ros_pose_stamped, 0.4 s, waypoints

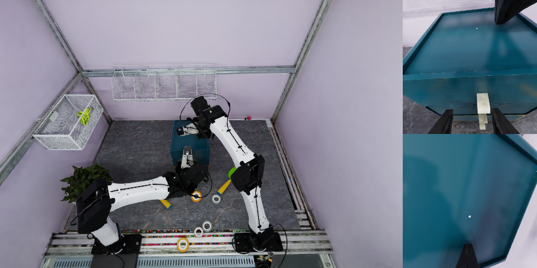R 447 -49 234, 41 24 -88, 86 21 46, 0. L 317 1 185, 91 5 -40, 2 -100 -8, 45. Camera -115 -65 899, 64 0 -77, -1 -100 -1
right_pose: {position: {x: 0.4474, y: -0.0487, z: 0.2342}, orientation: {x: 0.586, y: 0.772, z: 0.225, w: 0.095}}
right_gripper: {position: 0.0000}
left_pose: {position: {x: 0.3171, y: 0.0013, z: 0.1847}, orientation: {x: -0.837, y: 0.012, z: -0.546, w: 0.037}}
left_gripper: {position: 0.0455}

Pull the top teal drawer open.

right_pose: {position: {x: 0.4446, y: -0.0488, z: 0.2283}, orientation: {x: 0.589, y: 0.775, z: 0.213, w: 0.088}}
left_pose: {position: {x: 0.3269, y: -0.0075, z: 0.1909}, orientation: {x: -0.831, y: 0.005, z: -0.556, w: 0.016}}
left_gripper: {position: 0.0457}
